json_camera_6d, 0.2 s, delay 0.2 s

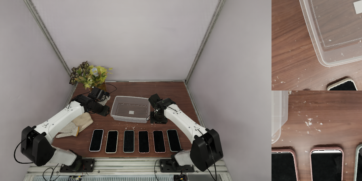R 142 207 794, 1 54 84, 100 3 -4, 45. L -208 144 813, 21 36 91, 91 26 -32, 44. Camera 871, -2 -66 -75
{"right": {"position": [0.142, 0.207, 0.794], "rotation": [0.043, -0.844, 0.535, 0.999, 0.028, -0.035], "gripper": 0.045}, "left": {"position": [-0.208, 0.144, 0.813], "rotation": [0.347, -0.896, 0.276, 0.913, 0.256, -0.318], "gripper": 0.044}}

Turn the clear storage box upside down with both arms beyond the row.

{"right": {"position": [0.112, 0.113, 0.873], "rotation": [0.098, -0.773, 0.626, 0.992, 0.125, -0.002], "gripper": 0.044}, "left": {"position": [-0.188, 0.091, 0.899], "rotation": [0.097, -0.879, 0.466, 0.983, 0.012, -0.181], "gripper": 0.044}}
